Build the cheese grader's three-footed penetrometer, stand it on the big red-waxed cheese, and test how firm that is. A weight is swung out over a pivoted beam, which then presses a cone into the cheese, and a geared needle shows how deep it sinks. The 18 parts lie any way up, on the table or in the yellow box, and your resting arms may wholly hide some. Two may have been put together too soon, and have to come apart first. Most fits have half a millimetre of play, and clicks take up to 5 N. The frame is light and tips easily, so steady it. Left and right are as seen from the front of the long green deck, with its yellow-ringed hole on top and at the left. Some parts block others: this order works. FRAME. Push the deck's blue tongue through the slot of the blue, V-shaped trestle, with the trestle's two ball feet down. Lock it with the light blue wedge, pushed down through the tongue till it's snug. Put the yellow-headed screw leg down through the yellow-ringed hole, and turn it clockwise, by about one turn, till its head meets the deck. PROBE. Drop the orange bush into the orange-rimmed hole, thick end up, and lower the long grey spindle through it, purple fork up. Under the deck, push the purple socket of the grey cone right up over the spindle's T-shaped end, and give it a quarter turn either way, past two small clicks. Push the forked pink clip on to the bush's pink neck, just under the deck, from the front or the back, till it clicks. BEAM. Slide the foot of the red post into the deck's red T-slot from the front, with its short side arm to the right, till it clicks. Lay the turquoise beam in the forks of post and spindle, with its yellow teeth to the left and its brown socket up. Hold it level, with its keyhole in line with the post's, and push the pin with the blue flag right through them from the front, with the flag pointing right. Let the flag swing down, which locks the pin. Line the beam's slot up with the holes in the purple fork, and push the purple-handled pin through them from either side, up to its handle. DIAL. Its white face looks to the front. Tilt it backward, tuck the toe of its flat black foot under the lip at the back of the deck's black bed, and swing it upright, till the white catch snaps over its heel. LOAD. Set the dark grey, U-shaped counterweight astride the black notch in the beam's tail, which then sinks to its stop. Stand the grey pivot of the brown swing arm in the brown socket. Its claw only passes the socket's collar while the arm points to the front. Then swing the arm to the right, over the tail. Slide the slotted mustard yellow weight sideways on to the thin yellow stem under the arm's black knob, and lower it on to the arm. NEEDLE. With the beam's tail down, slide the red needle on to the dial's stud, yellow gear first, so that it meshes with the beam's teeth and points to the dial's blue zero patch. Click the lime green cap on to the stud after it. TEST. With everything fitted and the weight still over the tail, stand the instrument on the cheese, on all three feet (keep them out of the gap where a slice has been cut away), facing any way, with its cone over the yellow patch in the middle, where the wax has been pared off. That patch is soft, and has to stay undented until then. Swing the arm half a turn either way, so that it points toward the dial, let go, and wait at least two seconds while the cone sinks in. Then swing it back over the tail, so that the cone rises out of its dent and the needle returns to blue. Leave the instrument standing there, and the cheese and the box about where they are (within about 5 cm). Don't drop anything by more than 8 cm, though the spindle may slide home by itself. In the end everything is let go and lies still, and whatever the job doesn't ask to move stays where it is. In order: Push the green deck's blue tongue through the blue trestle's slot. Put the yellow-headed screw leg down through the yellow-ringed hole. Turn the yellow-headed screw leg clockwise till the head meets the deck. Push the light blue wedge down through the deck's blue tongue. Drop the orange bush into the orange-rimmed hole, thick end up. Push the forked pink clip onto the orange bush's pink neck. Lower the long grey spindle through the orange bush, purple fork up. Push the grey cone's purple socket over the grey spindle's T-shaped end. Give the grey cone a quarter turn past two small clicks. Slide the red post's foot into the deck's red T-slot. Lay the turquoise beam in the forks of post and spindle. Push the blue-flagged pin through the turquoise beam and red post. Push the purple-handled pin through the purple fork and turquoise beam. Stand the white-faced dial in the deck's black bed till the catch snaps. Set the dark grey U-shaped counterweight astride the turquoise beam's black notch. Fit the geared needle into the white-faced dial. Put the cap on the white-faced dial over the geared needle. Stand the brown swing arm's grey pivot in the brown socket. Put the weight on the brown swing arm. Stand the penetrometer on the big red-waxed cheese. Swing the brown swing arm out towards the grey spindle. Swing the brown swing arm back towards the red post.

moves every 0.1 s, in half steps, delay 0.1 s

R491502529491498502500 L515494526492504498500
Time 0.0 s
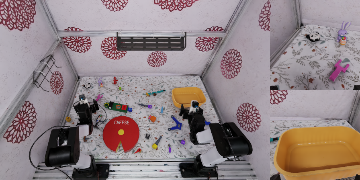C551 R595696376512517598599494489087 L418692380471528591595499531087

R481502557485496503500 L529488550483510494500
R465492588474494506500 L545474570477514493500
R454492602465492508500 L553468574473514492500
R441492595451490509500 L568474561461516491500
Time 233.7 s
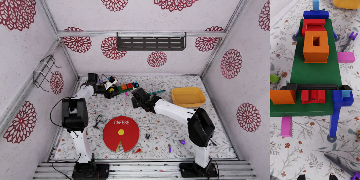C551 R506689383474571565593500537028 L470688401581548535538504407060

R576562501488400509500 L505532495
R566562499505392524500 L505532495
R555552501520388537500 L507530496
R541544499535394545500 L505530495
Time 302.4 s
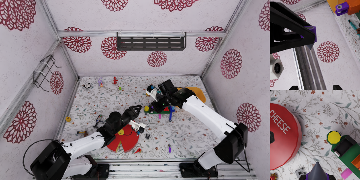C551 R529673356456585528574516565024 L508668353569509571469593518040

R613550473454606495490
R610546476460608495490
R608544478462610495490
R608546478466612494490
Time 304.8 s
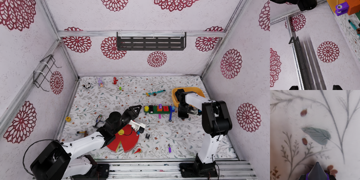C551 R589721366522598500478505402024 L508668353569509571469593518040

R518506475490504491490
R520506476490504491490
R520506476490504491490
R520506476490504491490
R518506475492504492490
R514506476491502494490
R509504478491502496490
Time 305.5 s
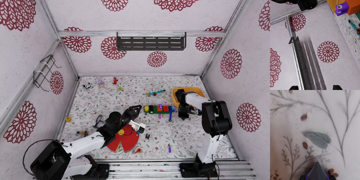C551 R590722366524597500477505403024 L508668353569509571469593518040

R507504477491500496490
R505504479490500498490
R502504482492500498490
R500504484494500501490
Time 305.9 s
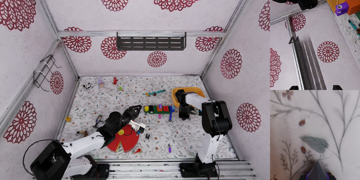C551 R591722365526597498477504403024 L508668353569509571469593518040

R499504487
R498504489
R498504489495500503514
R496504489495500503507
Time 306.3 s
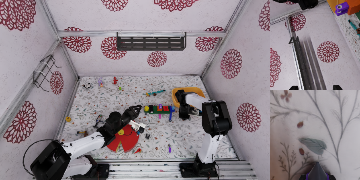C551 R592722365526596498477504403025 L508668353569509571469593518040

R496502491
R494500501
R492500506
R492500506
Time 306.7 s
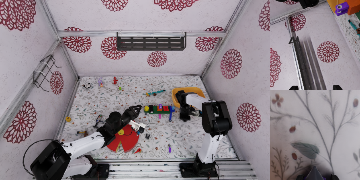C551 R592722362527596495476501403030 L508668353569509571469593518040

R492500506
R492500506
R494500507
R494500507
R494500507
R494500507
R494500507
R494500507
R494500507
R497498505503500507500
R500498502504500511500
R499498504505500515500
R499496506506500518500
R496494507506498518500
R496492507508496518500
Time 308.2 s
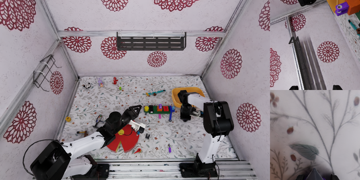C551 R592722362519598494474499403030 L508668353569509571469593518040

R496492509509496516500
R495490511510496517500
R495488513510496517500
R497488514510496517500
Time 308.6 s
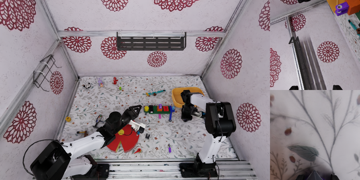C551 R592722362511599495474498403030 L508668353569509571469593518040

R496486516512496517500
R496484516512494517500
R496484518514494511500
R496484516513494507500
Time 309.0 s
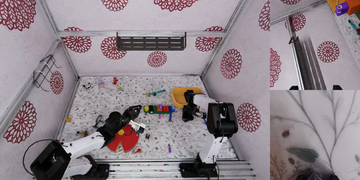C551 R592722362502600496474497404030 L508668353569509571469593518040

R496484516512496503500
R498484516510496500500
R500484516511496498500
R502484517511496498500
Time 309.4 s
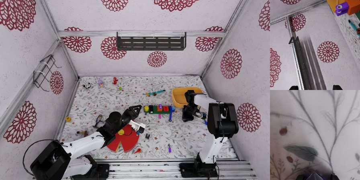C551 R591722362499600496475496403030 L508668353569509571469593518040

R502484517511498496500
R503484515509498496500
R503486513507500497500
R504492507
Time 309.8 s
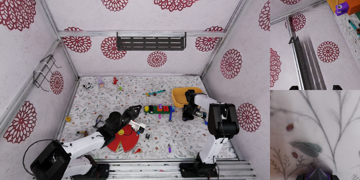C551 R591721364498600499476499403030 L508668353569509571469593518040

R505498505
R503498505
R503498505
R503498505
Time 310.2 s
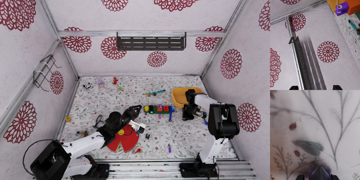C551 R592721364499600500476500403030 L508668353569509571469593518040

R501498504
R501498504
R499498504
hold
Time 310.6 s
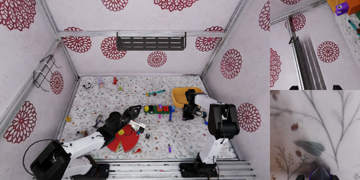C551 R592720364500600501476500403030 L508668353569509571469593518040

hold
hold
hold
hold
R499500496500500500487
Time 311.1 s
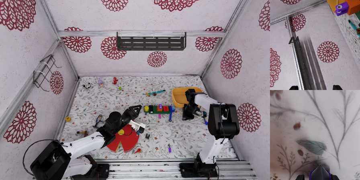C551 R592720365500600501476501403030 L508668353569509571469593518040

R497500495500500500487
R499500496500500500493
R499500496500500500494
R499500496500500500494
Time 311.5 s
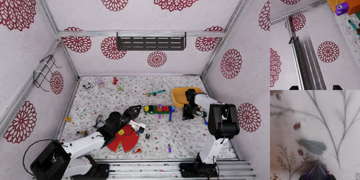C551 R592720365500600501476501403024 L508668353569509571469593518040

R499500496500500500494
R499500496500500500504
R499500496
R499500496
R499500494
R499502494
R499502496
hold
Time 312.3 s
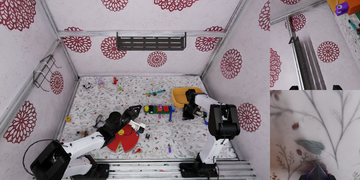C551 R592720364500600501476501403024 L508668353569509571469593518040

R500500500513500497500
R499500498527500492500
R499496498540500489500
R499496506548500489500
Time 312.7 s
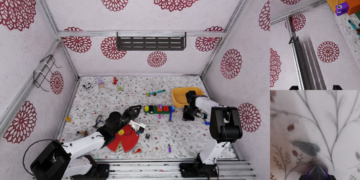C551 R592720362501600508476508403024 L508668353569509571469593518040

R500496518554502488500
R502496527558502487500
R501496529557502486500
R502496527554502488500
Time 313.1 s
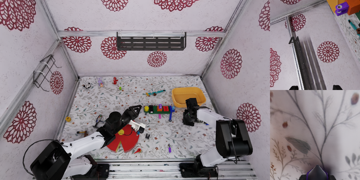C551 R591720359507595531478532408024 L508668353569509571469593518040

R502498525550504489500
R500500525548504489500
R502498525535504492500
R503498523522502495500
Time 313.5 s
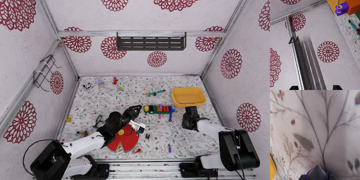C551 R591720359513584552480554418024 L508668353569509571469593518040

R502500519511502498500
R500500516506502499500
R501500515
R499502512
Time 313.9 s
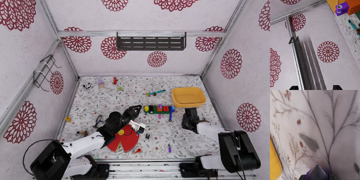C551 R591720361514581556480558421024 L508668353569509571469593518040

R500502510
R498500508
R499500504
hold
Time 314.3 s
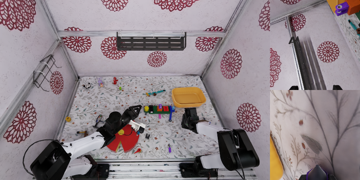C551 R591720362515581558480559422024 L508668353569509571469593518040

R500500500500498500514
R500500500500498500506
hold
R499502496
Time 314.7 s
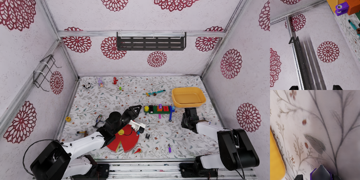C551 R592719362515580559480560423031 L508668353569509571469593518040

R499504496
R499502496
R499502496
R499502496
hold
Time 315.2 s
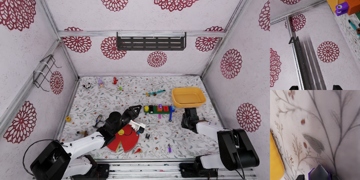C551 R591720362514580558480560422030 L508668353569509571469593518040

hold
hold
R499492496500500500516 L507506506482506496540
R498486489500500500516 L512512511467512492540
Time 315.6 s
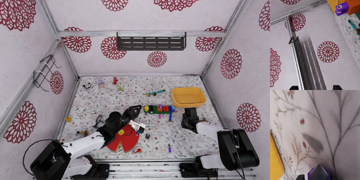C551 R591720362514580558480560422033 L508668353569509571469594517048

R496482481498500501510 L520520519447516488524
R495480476 L531524524436520485500
R495474478 L540544524420520483500
R493472478 L541562520408520483500
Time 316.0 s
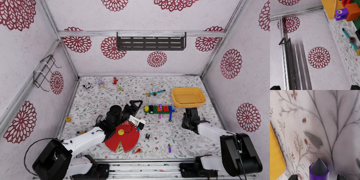C551 R591717360514580558481559422046 L509669358573519566476597499081

R495474485493488494500 L540570515400518481500
R497474493488476489500 L538572513396516480500
R500474500482460481500 L537572511394512480500
R501474506481448477500 L537570509392508479500
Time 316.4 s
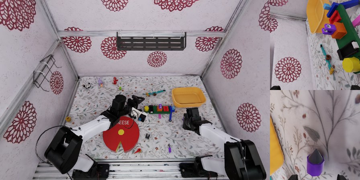C551 R590714357512582555488556418046 L514677364579537549484589458081

R503480503475434474500 L536570506391504481500
R504486499470420470500 L534568504391502481500
R502490499467408472500 L530566503395500482500
R500492498469400472500 L527562500401498483500
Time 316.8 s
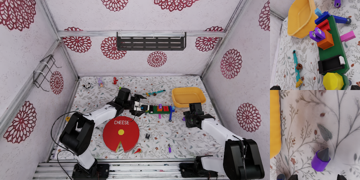C551 R591710358507587548520546414046 L519687369582549529492561421081

R499494496474394478500 L523558497411498486500
R497496493475390482500 L521552497419498487500
R497494495482386488500 L519550496429498488500
R494492499486384491500 L517550496435498489500
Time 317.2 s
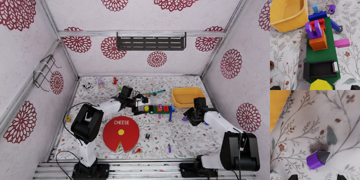C551 R593710358496593536563530429046 L522695372585552513499525403081

R492492498493382494500 L512536491453500491500
R492492498498382500500 L509520490471502493500
R495494497505384505500 L507506489483504494500
R495494497510384509500 L506502491489506495500
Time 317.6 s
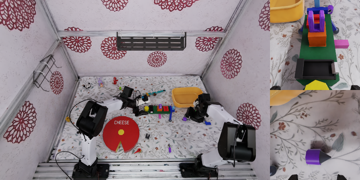C551 R594709359483595525592525471046 L523701372586551505503506400081

R492494498518384512500 L506502493491506496500
R490492500525386516500 L505504495492506498500
R489492502532388520500 L503506497494504499500
R489492502538390523500 L501508496
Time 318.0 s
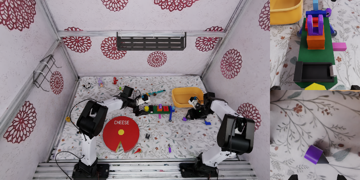C551 R596710359468593518593528524046 L523700372587550503501504400081

R487492501546396525500 L499508496
R487492501551400528500 L500504498
R485492501553410527500
R487492503553420527500
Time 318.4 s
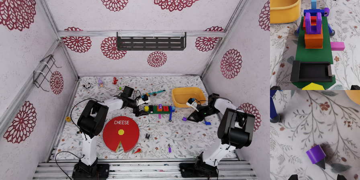C551 R597711359452586515567526569046 L523701371587550501500501400081

R485494503552432524500
R487494503548442523500
R487498503544454523500
R489502504538460521500
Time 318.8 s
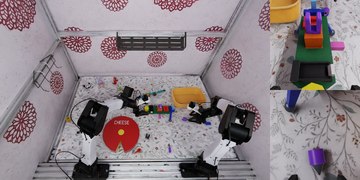C551 R597712360440578516538510592046 L523701371587550501500501400081

R489500504527474517500
R487496501515486514500
R489490502507494512500
R489490502504500511500
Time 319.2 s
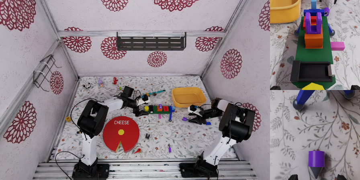C551 R597713360435574517524499597046 L523701371587550501500501400081

R492492500500502510500
R492492500500502510500
R494494499498502510500
R495496497496502507500
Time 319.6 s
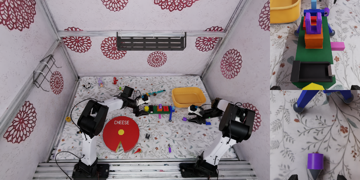C551 R596713360433572518523497597046 L523701371587550501500501400081

R497498497497502505500
hold
hold
hold
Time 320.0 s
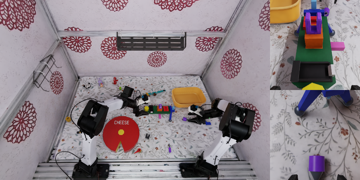C551 R595712360431570518524499597046 L523701371587550501500501400081

hold
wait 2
R491512502499502498500 L515510499
R483522504 L527516498
R480524506 L525516500
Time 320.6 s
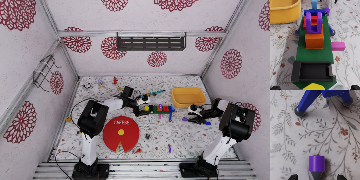C551 R595712360431570518525499597046 L524701371587550501501502400081

R476528505 L529516499
R476528507 L529510500
R478526505 L524506502
R478524505 L522504501
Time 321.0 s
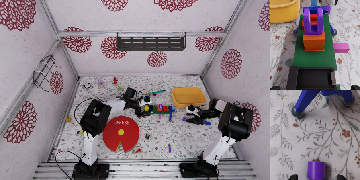C551 R593715361432571518525500597046 L527704371587550501500502400081

R480522506 L520504501
R480522506 L520504503
R483520504 L516504500
R483520504 L516506500
